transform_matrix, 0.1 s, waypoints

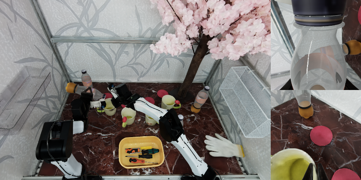R 483 187 96, 52 58 -63, 74 -67 -1, 7. L 458 326 189, 100 -1 -8, -7 21 -98, 62. Camera -142 51 886, 67 -1 -74, 1 -100 2
right matrix: 0.427 0.738 0.522 0.483 0.459 -0.674 0.578 0.187 0.779 -0.008 -0.627 0.096; gripper: 0.007
left matrix: -0.026 -0.071 0.997 0.458 -0.978 0.210 -0.010 0.326 -0.209 -0.975 -0.075 0.189; gripper: 0.062

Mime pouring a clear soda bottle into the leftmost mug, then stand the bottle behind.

right matrix: 0.427 0.738 0.522 0.483 0.460 -0.675 0.577 0.187 0.778 -0.006 -0.628 0.095; gripper: 0.000
left matrix: -0.023 -0.078 0.997 0.458 -0.978 0.210 -0.006 0.326 -0.209 -0.975 -0.081 0.188; gripper: 0.021
